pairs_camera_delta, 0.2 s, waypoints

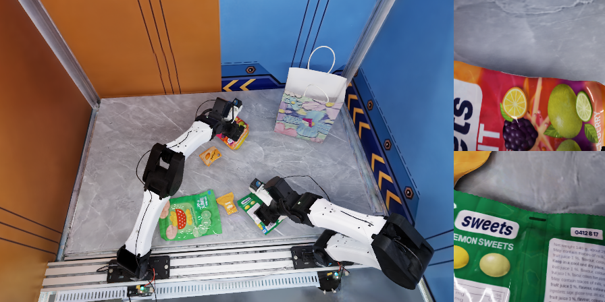R 134 199 956, -36 17 92, 65 -66 38, 82. L 22 -104 1112, 37 -6 93, 81 51 -29, 91. Camera 954, -1 -51 -86

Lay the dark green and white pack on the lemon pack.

R: position x=-3 y=-19 z=-26 rotation rx=+1.0 ry=-1.0 rz=+0.8 grip=-2 | L: position x=+9 y=+5 z=+6 rotation rx=-0.5 ry=+1.9 rz=+1.0 grip=+1
